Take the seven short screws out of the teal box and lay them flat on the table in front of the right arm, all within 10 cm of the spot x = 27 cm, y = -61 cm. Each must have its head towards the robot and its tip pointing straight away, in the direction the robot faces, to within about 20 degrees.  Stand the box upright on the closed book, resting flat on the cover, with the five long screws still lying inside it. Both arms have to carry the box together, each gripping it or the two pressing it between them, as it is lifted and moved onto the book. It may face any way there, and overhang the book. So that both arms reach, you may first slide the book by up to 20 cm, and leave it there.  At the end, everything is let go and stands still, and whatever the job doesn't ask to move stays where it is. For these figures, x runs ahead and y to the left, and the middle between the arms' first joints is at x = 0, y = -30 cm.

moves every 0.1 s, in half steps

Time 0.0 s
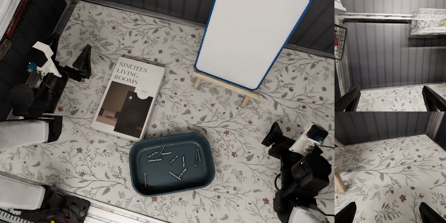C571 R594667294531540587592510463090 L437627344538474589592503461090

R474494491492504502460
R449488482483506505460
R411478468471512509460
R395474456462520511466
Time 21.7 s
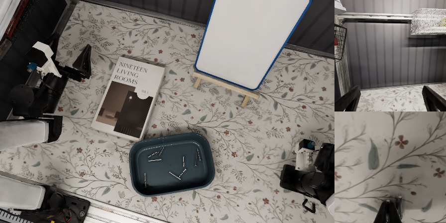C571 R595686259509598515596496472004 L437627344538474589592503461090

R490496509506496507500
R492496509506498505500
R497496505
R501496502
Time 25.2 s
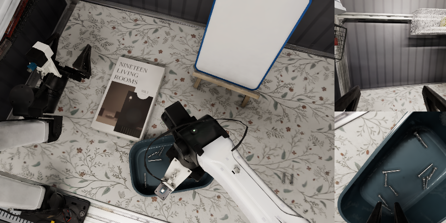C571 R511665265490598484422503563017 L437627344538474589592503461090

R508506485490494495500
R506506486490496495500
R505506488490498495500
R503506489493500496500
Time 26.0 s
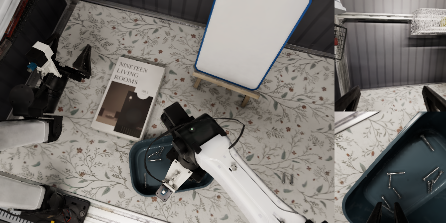C571 R512666263493598480421507561017 L437627344538474589592503461090

hold
hold
R501526498500504500500
R501550498501508502500
R502568499501506502500
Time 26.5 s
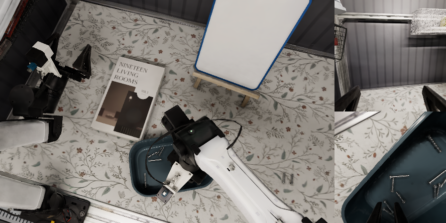C571 R513670261494597478422509561017 L437627344538474589592503461090

R496570507504506505500
R491560517506506507500
R491552517508504506500
R489538518508504506500
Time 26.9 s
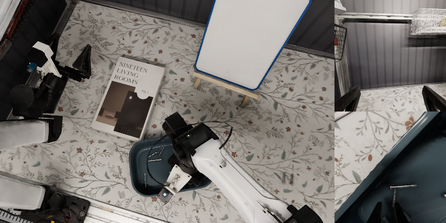C571 R513679261494597478422509562017 L437627344538474589592503461090

R492530515506504505500
R493524512506504505500
R497522509503504503500
R498520507
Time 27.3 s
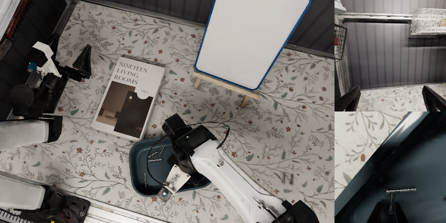C571 R513683262493598479422508562017 L437627344538474589592503461090

R498518509
R498516507
R499514504
R499510504
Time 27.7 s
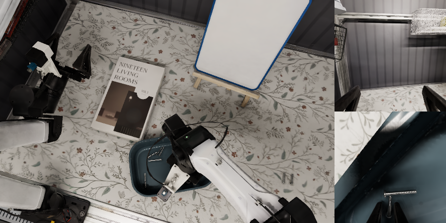C571 R512684262493598480422507562017 L437627344538474589592503461090

R499508504
R499506504
R499506504
R499506504
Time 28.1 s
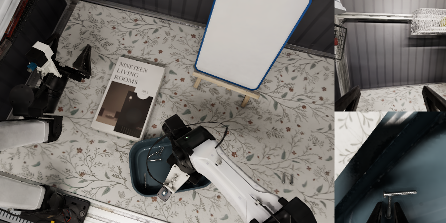C571 R512685262493598480422507562017 L437627344538474589592503461090

R499506502
R498504501
hold
hold
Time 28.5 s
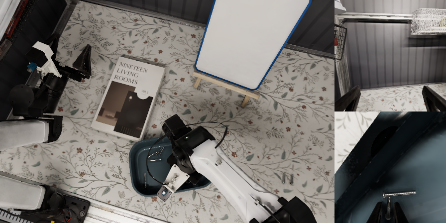C571 R512685262493598480422507563017 L437627344538474589592503461090

hold
R498502501501502502494
R498502501501500502494
R500502500500500500492
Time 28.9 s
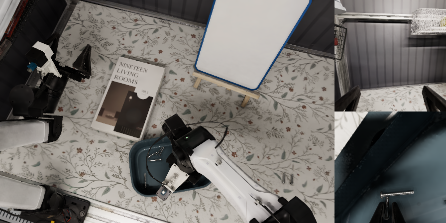C571 R511685263491598481423505563009 L437627344538474589592503461090

R503502497500500500493
R505502496498500499495
R508502493
R508502493
R508502493
R508482493499500496504
R508462493
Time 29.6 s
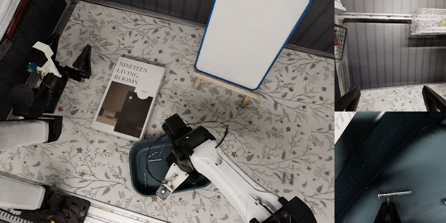C571 R511685263490598481423504563004 L437627344538474589592503461090

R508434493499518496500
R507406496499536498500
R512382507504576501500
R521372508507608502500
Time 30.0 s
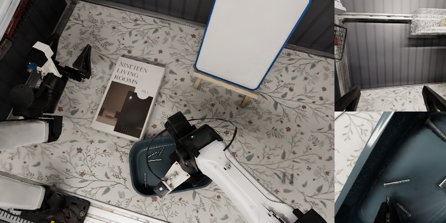C571 R513676262488598482438507578004 L437627344538474589592503461090

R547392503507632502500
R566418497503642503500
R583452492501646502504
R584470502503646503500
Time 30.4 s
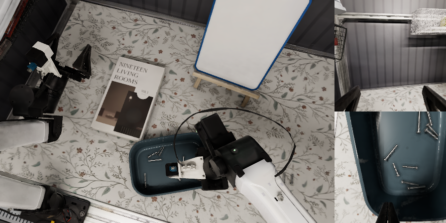C571 R525666261482598494502506600000 L437627344538474589592503461090

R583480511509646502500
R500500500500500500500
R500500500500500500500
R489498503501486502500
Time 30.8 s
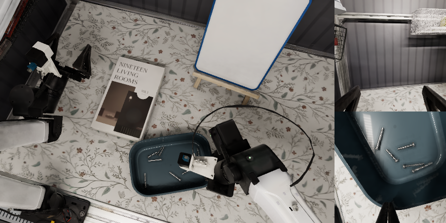C571 R531668259483598495529510595000 L437627344538474589592503461090

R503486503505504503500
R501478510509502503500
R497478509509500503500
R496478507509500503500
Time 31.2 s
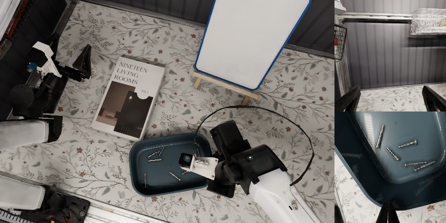C571 R531669258483598495530510595000 L437627344538474589592503461090

R486462510511482503500
R475448514511464503500
R452454523516434504500
R437470527518408505500
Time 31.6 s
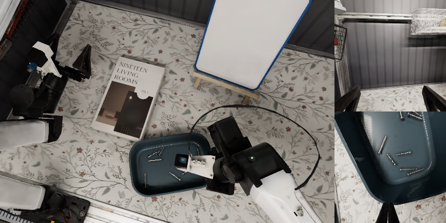C571 R527662261481598499513504599000 L437627344538474589592503461090

R435494521516398504500
R441504520513398502500
R451500519512414505500
R459496516510430505500
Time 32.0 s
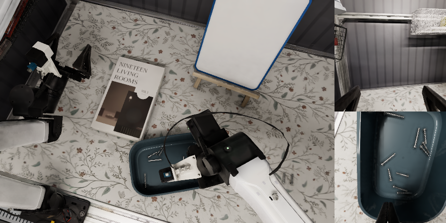C571 R519663264481598496470498595000 L437627344538474589592503461090

R474496510507452504500
R482496503503470503500
R488496502501482502500
R490496501501488502500
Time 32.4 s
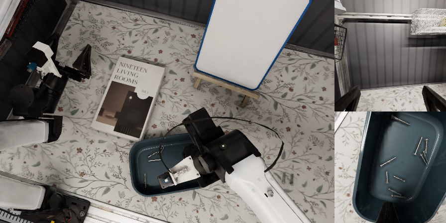C571 R517663265481598496458496591000 L437627344538474589592503461090

R490496501501490502500
R490498501501492502500
R490498501499494502500
R494498502
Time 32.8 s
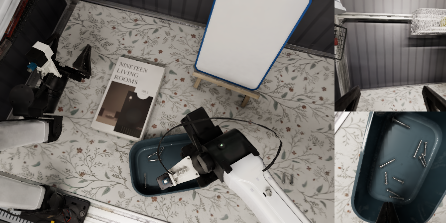C571 R516663265480598495455495589000 L437627344538474589592503461090

hold
hold
hold
hold
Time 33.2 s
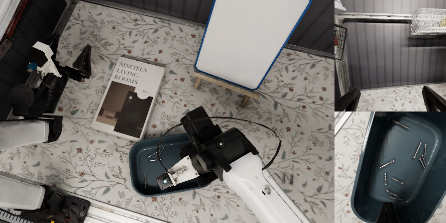C571 R516662265480598495454496589000 L437627344538474589592503461090

hold
R496518495498500499514
R492536488494500495513
R492562486493500496509
R494582485493502496500
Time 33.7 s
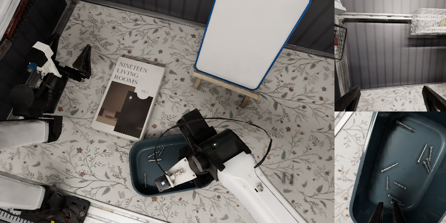C571 R515667263482598491452499588013 L437627344538474589592503461090

R498580492
R497568503
R494554508505504503500
R494550508505504503500
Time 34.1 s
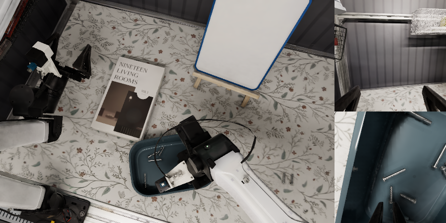C571 R515677262483598490453501588013 L437627344538474589592503461090

R497544505
R499538504
R501530504
R503526503
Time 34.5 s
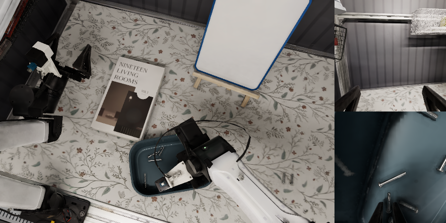C571 R514682263482598491453499588013 L437627344538474589592503461090

R502524501
R504522499
R503522497
R505520496
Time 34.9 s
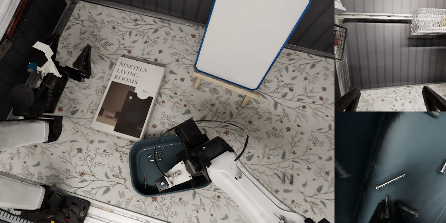C571 R514683263481598491453499588013 L437627344538474589592503461090

R505518494
R505514494
R505512494
R507512494
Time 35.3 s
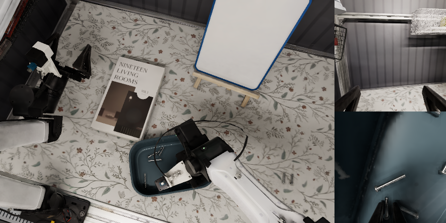C571 R514684263481598492453499588013 L437627344538474589592503461090

R507512494
R505510494
R502506499
hold
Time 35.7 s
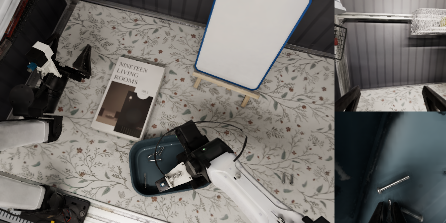C571 R515685263482598491453499588013 L437627344538474589592503461090

hold
hold
R500502500499500498495
R500502500499500498495
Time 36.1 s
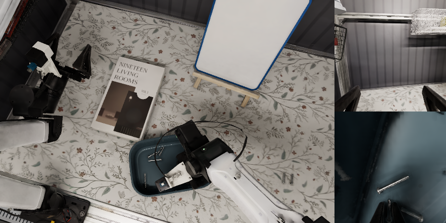C571 R515685263482598491454500589009 L437627344538474589592503461090

R502504499499500498494
R502502501500500500495
R502502501
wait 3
R501482502502498499504
R500462500
R501432502501518498500
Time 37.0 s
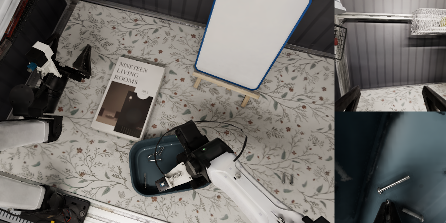C571 R515685262482598490454501589004 L437627344538474589592503461090

R501404504502536499500
R517380507504576499500
R535368504504608501500
R566392499502630499500
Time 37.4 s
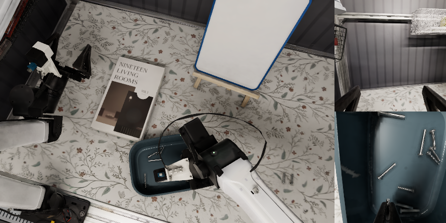C571 R516671263479598498486499599004 L437627344538474589592503461090

R591420498501642498500
R611456494497648497500
R617478492497648497500
R616484497499650498500
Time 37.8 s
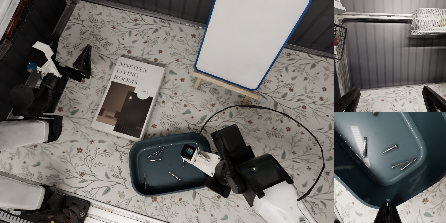C571 R533666262484598509555502584004 L437627344538474589592503461090

R614484504503648497500
R611482509508648498500
R611484509509648495500
R615486507511644495500
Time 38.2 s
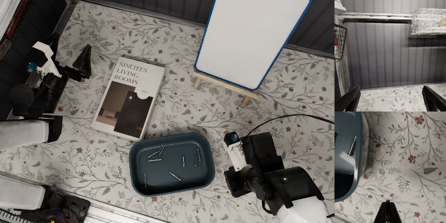C571 R550668260495599514597501525004 L437627344538474589592503461090

R619488506511642495500
R643490511515600495500
R665492515517560495500
R658506520521524492500
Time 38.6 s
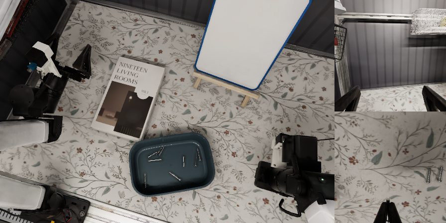C571 R574670259505599515595500470004 L437627344538474589592503461090

R631520526520500490500
R578538525516486491500
R547544526512482492500
R524532526515484494500
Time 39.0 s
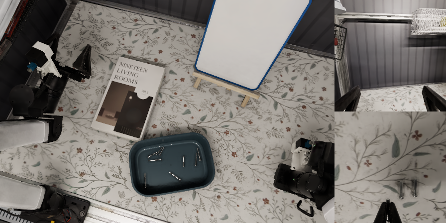C571 R587679259506599516595499469004 L437627344538474589592503461090

R517522528515490494500
R514512527515492494500
R514506525513494494500
R510500518509496495500
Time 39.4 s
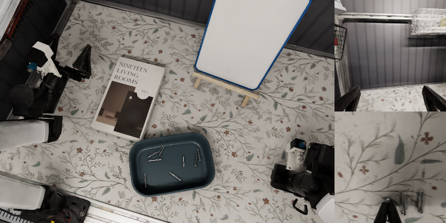C571 R587684260506598518596499472004 L437627344538474589592503461090

R507498510507498496500
R503496503503498497500
R501498498499498498500
R502494499
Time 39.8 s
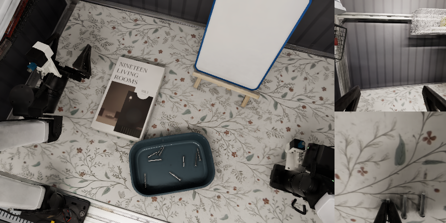C571 R587686260506598518596499472004 L437627344538474589592503461090

R502494499
R502494499
R502494499
R502494499
R502494499
R502494499
R504494501
R504494501
R503494503
R503494503
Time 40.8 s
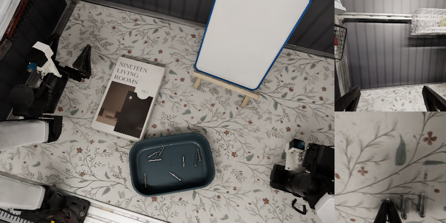C571 R587686260506598518596499473004 L437627344538474589592503461090

R502494501
R501494502
R501494502
R501496504
R502496506
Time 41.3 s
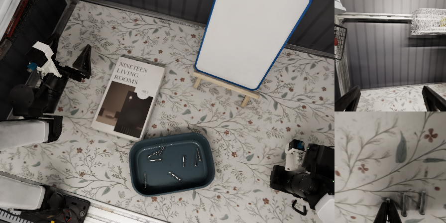C571 R587685259506598517596499473004 L437627344538474589592503461090

R502498506
R504498505
R504498505
R504498505
R502498506
R501498504
R501498504
R503498503
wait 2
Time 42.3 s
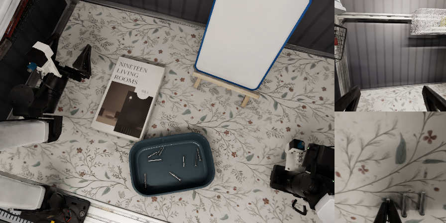C571 R587685260506598518596499473004 L437627344538474589592503461090

R501498502502500499518
R501498502502500499518
R500500500500500500512
hold
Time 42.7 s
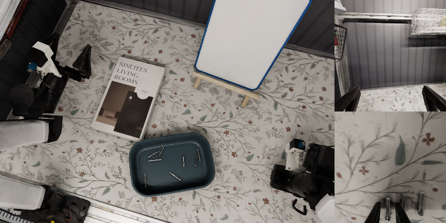C571 R587685260507598519596499473021 L437627344538474589592503461090

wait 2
R498474499498490501500
R498448499498480501500
R471414502496452501500
R446398500492428502500
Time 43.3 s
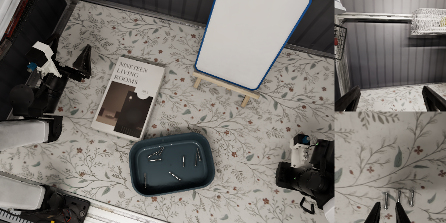C571 R588675263507597522599496483021 L437627344538474589592503461090

R391422497484402503500
R348454493478388504500
R323486488474382504500
R327496487475384501500
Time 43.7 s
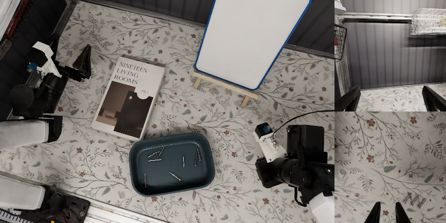C571 R565665267498598519592494539021 L437627344538474589592503461090

R334502497477386499500
R338504502480386496500
R339508504482388495500
R342512503485388492500
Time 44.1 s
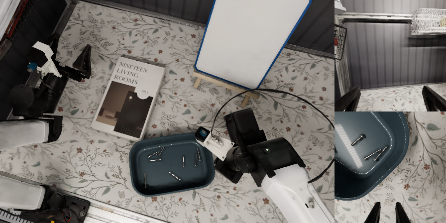C571 R537664271493599510553495585021 L437627344538474589592503461090

R364516499487398491500
R385518499487410491500
R421518494489430491500
R445516491489446491500
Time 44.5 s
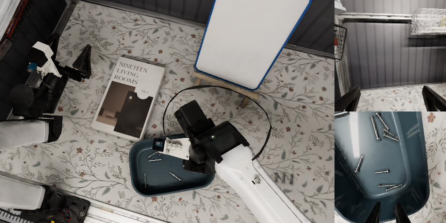C571 R517665274492600506512495599021 L437627344538474589592503461090

R476516484489466493500
R493514483489480493500
R506514484489488493500
R506514484490492495500
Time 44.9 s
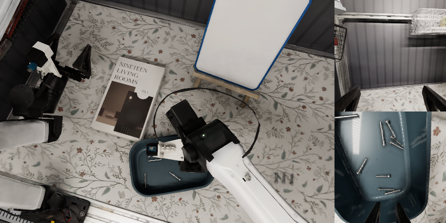C571 R515665274493600505503495600021 L437627344538474589592503461090

R504514484490494495500
R504516484490494495500
R502514487493496496500
R502508491495496497500
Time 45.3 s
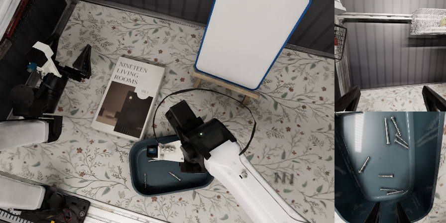C571 R515666273495600502500498600021 L437627344538474589592503461090

R500502494
R501502496
hold
hold
hold
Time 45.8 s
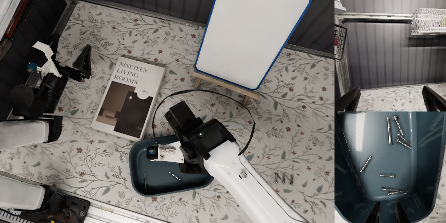C571 R515666272495600501500499600021 L437627344538474589592503461090

R494526495498500501531
R491550492498498501531
R491570492498498501516
R493574496
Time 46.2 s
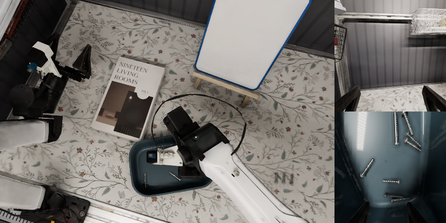C571 R515674270497600498498502600052 L437627344538474589592503461090

R492562507
R491548511506500505500
R491536511507500504500
R493530511506500505500
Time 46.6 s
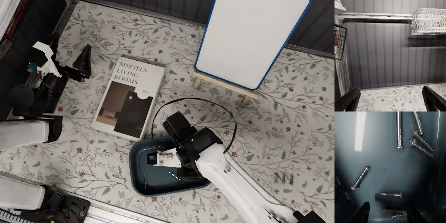C571 R515681270497600499498501600052 L437627344538474589592503461090

R497526509
R500522508
R502520506
R501518504
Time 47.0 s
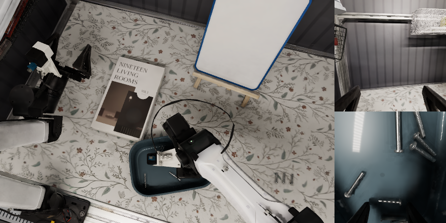C571 R514683271496600500497500600052 L437627344538474589592503461090

R501516504
R502516501
R502514501
R502510501
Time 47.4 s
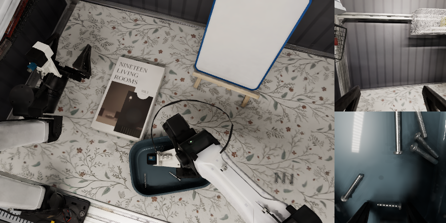C571 R514685271496600500497500600052 L437627344538474589592503461090

R502508501
R502508501
R502508499
R502506499
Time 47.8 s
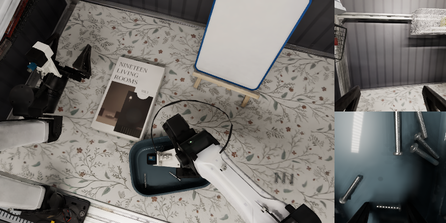C571 R514685271495600500497499600052 L437627344538474589592503461090

R502504499
R501504498
R501504498
R499504498500502500494
R501504498500502500494
R501504498500502500488
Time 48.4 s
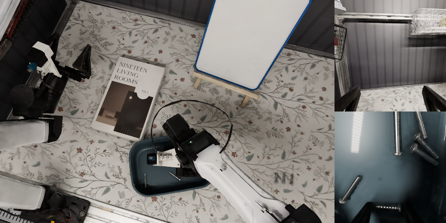C571 R514685271495600501497499600045 L437627344538474589592503461090

R501504498500502500488
R501504498500502500488
R502502499500502500488
R504502499499502498488
